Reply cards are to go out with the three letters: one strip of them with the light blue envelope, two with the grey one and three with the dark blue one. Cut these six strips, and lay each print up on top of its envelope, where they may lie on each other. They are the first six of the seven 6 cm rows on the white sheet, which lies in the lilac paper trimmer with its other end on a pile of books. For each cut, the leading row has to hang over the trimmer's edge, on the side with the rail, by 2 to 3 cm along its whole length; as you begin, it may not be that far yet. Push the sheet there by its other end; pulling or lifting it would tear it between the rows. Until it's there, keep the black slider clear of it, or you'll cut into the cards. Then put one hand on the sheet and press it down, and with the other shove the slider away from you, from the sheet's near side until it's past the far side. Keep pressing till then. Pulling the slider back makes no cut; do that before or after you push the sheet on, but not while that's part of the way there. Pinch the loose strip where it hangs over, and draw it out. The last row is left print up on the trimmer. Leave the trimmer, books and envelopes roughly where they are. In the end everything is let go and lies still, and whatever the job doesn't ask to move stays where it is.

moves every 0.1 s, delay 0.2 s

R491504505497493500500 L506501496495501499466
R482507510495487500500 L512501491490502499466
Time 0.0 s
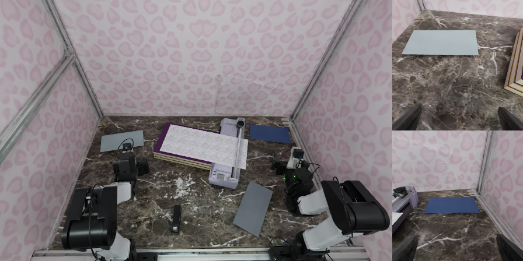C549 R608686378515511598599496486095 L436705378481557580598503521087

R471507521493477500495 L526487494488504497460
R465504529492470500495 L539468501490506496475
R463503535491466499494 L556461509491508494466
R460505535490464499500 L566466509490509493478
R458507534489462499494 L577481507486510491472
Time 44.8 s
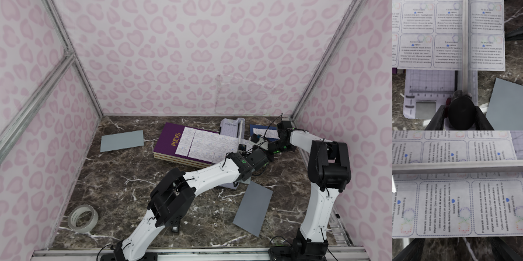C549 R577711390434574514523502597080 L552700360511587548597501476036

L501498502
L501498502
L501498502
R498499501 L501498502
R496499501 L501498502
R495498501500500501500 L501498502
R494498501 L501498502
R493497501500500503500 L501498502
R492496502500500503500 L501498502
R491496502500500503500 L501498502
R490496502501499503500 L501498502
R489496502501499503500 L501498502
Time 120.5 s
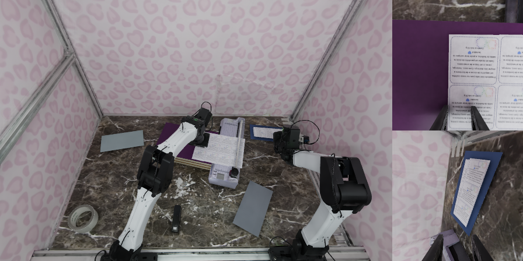C549 R609692410516551584519582446035 L514707404512593535597497476029

L502555469482503506500
L502555469482503506500
L503555469482503506500
L502555469483503506500
L505555468483503506500
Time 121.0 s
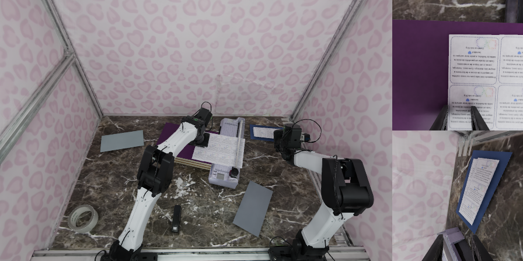C549 R608690411515549586520583448035 L514707404512593535597497476029

L507555467483504506500
L509556467483504506500
L510556467483504505500
L509556467483503505500
L508556467483503506500
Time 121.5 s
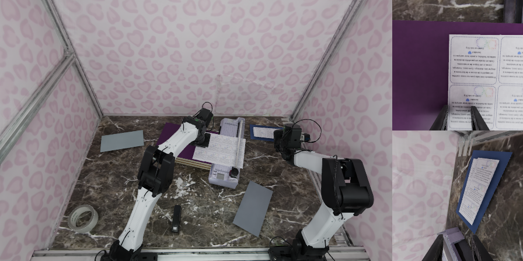C549 R608690411515549586520583448035 L515707404511593536597497476029

L506556467483503506500
L505556467483504506500
L504556467482504506500
L503556467482504506500
L503556467482504506500
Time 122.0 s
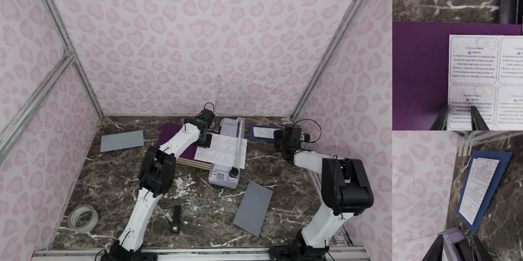C549 R608690411515549586520583449035 L516707403512592537597497476029

L503556467482504506500
L503556467482504506500
L503556467482504506500
L503556467482504506500
L503556467482503506500
R493493499505495498505 L505556467483502506500
R485486499511489495505 L507556466483501506500
R472484486517477488507 L506556467483502506500
R461484473521467481505 L505557467483502506500
R453485463523459476507 L497544477486502506500
R448483461526455472505 L490532486489501506500
R447484459526453470507 L493509491494501503500
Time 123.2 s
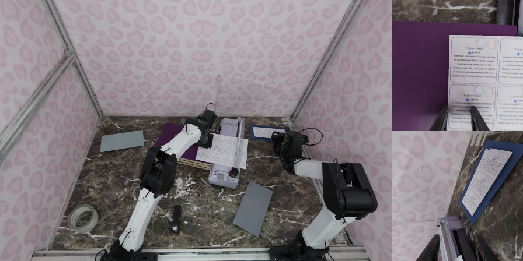C549 R600690403499537593540585466046 L518707403511592537597497478029

R448487455526453469505 L497486496499501500500
R450491453526453470507 L500475497502501498500
R453495450525453471505 L502463498504501497500
R454500448523454472508 L512461497505501494471
R455503446521454472505 L522465495504501491471
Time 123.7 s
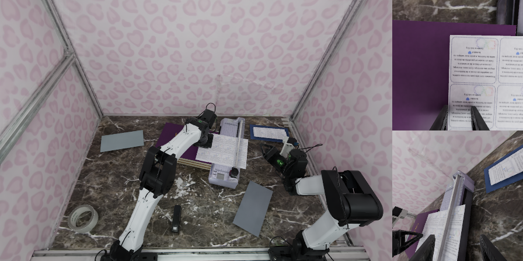C549 R582690387456523587570569517057 L518705403512592538597497478029

R456506444520454473507 L544477489501501485489
R458512442517454474505 L566485483499501480500
R459515442516455473507 L580489477497502476500
R460514444517456473500 L585491475496502475500
R459509459520463476500 L567507481495502482500
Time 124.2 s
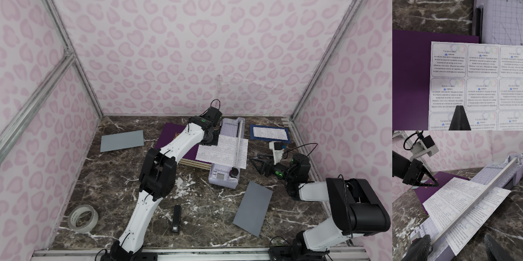C549 R567690369423526558564530571069 L535696397528587540595480476000

R460507471522469479500 L548522488495502489500
R463514483516480486491 L526540495494501497500
R466517493511488492491 L512549497492500501500
R475525497503494496494 L502546496492500504500
R482527497498497498500 L498540493491500504500
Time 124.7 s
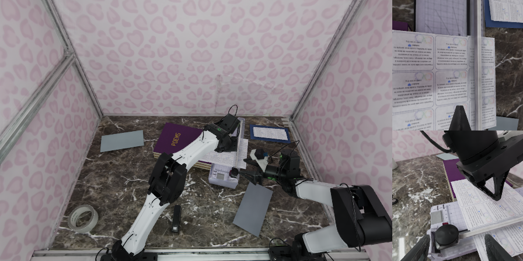C549 R552690362413532539541501591062 L550701392538586536592470475000

R491518497 L496533491492500505500
R495510497 L493532488491500505500
R498507496 L489540484489500508500
R499508495497499500500 L484549479486500511500
R499510494496499500500 L470572462478500518500
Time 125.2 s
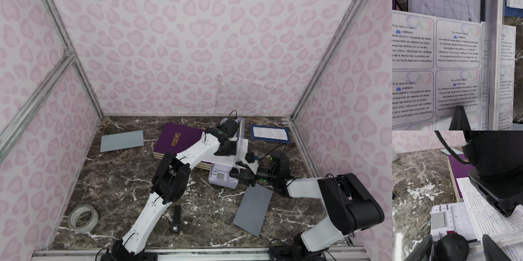C549 R548695362413533537539498592061 L550706391536587533593471477000

R499510493496499500500 L455595446469500526500
R499509494496499500500 L448605437465500529500
R499507494497499500500 L439615428461500533500
R499505495 L440614428461500533500
R499503496 L440613428461500533500
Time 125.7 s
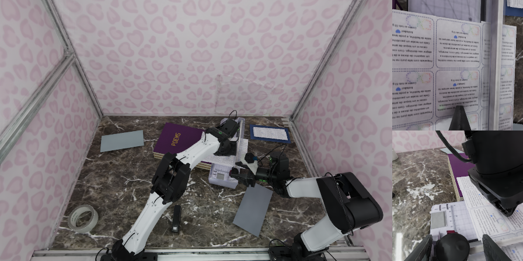C549 R548696362413534537539499592061 L550706391536587533593471477000

R500501498 L441611429462500532500
L440613428461500533500
L441611429462500532500
L441611429462500532500
L441611429462500532500
L441611429462500532500
R500501499499500500471 L441611429462500532500
R500501499499500500471 L441611429462500532500
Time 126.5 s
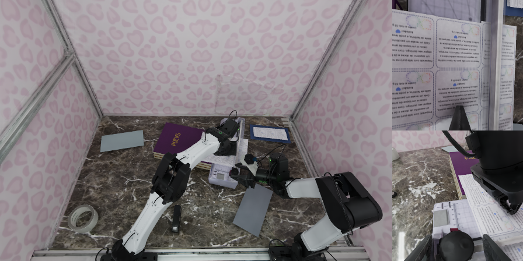C549 R547697361413534536538501592061 L550706391536587533593471477000

R502502504498499500485 L441611429462500532500
R503503508497499500495 L441611429462500532500
R506504527496498500495 L441611429462500532500
R510505544494498500495 L441611429462500532500
R514505561494498500505 L441611429462500532500
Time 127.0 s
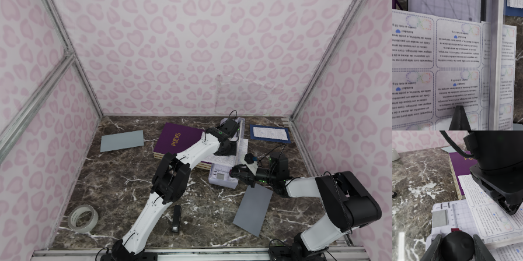C549 R548697364413534535538501592038 L550706391536587533593471477000

R515506567493498500500 L441611429462500532500
R516506570493498500500 L441611429462500532500
R516507570492499500500 L441611429462500532500
R516507569492499500500 L441611429462500532500
R516508569492499500500 L441611429462500532500
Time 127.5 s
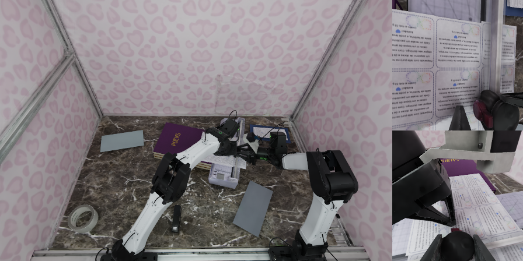C549 R556697395413534536538501592038 L550706391536587533593471477000

R515507566493500500500 L441611429462500532500
R515506563494500500500 L441611429462500532500
R510505547496500499500 L441611429462500532500
R507503534498500499500 L441611429462500532500
R502501513500500499500 L441611429462500532500
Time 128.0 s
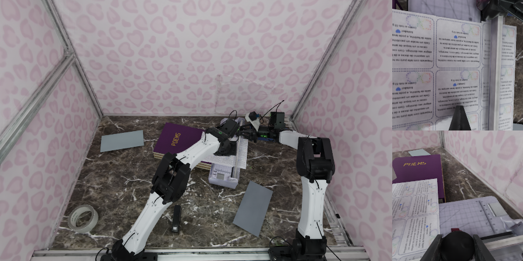C549 R563697425413533536538501592038 L550706391536587533593471477000

R499498502503501499500 L441611429462500532500
R492496476505501499500 L441611429462500532500
R487493454506501498500 L441611429462500532500
R481494428506502497500 L441611429462500532500
R478494418506502497500 L441611429462500532500
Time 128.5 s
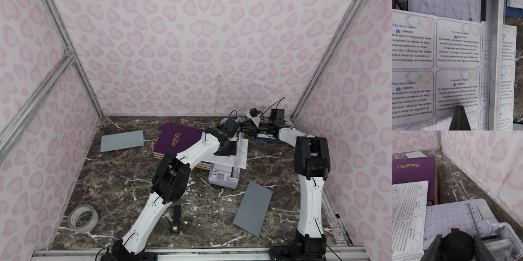C549 R561697418412532536538500593038 L550706391536587533593471477000

R476494411505502497500 L441611429462500532500
R476495412505503497500 L441611429462500532500
R476496412503503498500 L441611429462500532500
R476497412502502498500 L441611429462500532500
R482499431500502499500 L441611429462500532500
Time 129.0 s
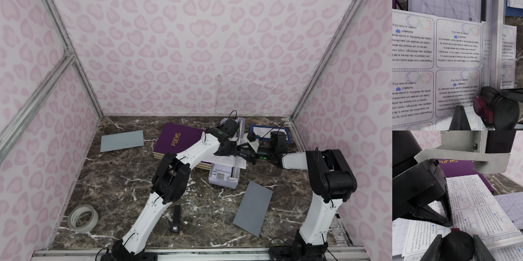C549 R551697377413533536538500593038 L550706391536587533593471477000

R488501448499501499500 L441611429462500532500
R494501473497500499523 L441611429462500532500
R498502487496499499523 L441611429462500532500
R507496494495499500514 L441611429462501532500
R514488495495498501500 L441611429462501532500
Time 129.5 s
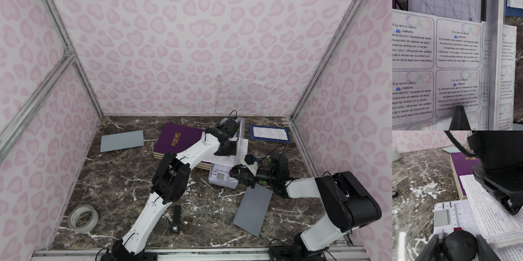C549 R547698360413535534537502593060 L550706391536587533593471477000

R523481501491499507500 L441611429462500532500
R529474509488500512500 L441611429462500532500
R531479522478502520492 L441611429462500532500
R530486530468504527492 L441611429462500532500
R530496536459505531492 L441611429462501532500
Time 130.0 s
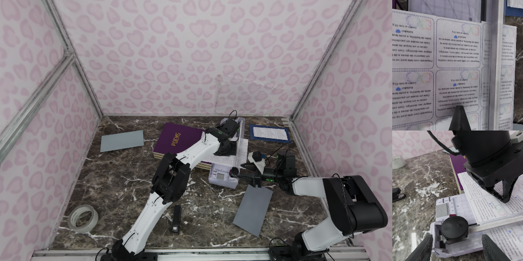C549 R557693363410530533539517591057 L550706391536587533593471477000

R531499539455506533500 L441611429462501532500
R532493542457507533494 L441611429462500532500
R533490544458508532500 L441611429462500532500
R528495543457509532500 L441611429462500532500
R523500543456509531500 L441611429462500532500
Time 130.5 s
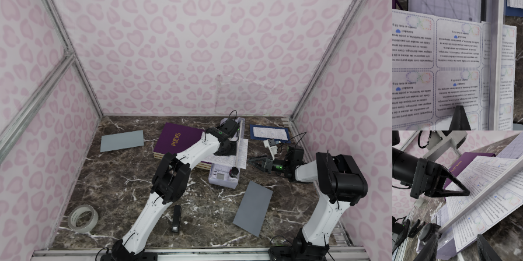C549 R570698379406512533530577557046 L550706391536587533593471477000

R510507542458508527490 L441611429462501532500
R501513543460508524490 L441611429462501532500
R489510535471507517489 L441611429462500532500
R479503524482506511494 L441611429462500532500
R476496515492503506500 L441611429462500532500
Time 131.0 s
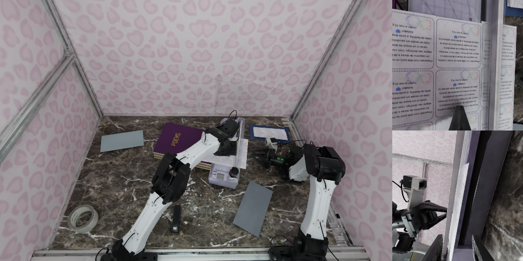C549 R575707393408502539504600506034 L550706391536587533593471477000

R480495512498502503500 L441611429462500532500
R492497511500503501500 L441611429462501532500
R499498510501504500500 L441611429462501532500
R502498510502505500500 L441611429462500532500
R502498510502504500500 L441611429462500532500
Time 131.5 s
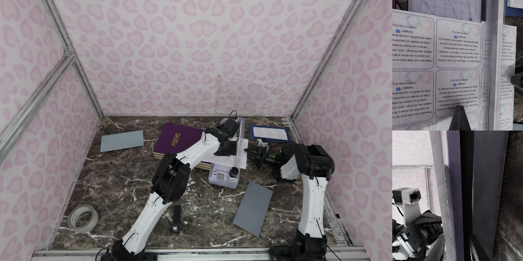C549 R567706394407501537499600496031 L550706391536587533593471477000

R502498509503504500500 L441611429462500532500
R502498508503504500500 L441611429462500532500
R501498507503503500500 L441611429462500532500
R501499505 L441611429462501532500
R500499503 L441611429462501532500
